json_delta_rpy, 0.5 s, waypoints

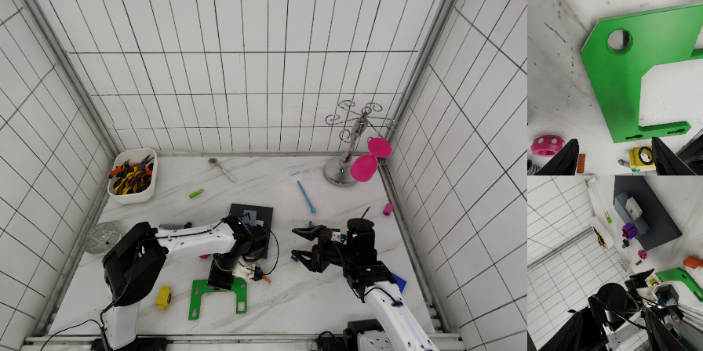R 239 -154 178, 46 82 -34, -59 0 -81, 61. L 191 79 48, -5 33 -94, -99 7 8, 65. Camera -126 -65 893, 65 0 -76, 0 -100 -1

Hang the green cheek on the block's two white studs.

{"right": {"position": {"x": -0.1, "y": 0.0, "z": -0.2}, "grip": 0.66}, "left": {"position": {"x": -10.6, "y": 9.0, "z": 10.5}, "rotation": {"roll": 0.8, "pitch": -3.8, "yaw": 5.4}, "grip": 0.70}}
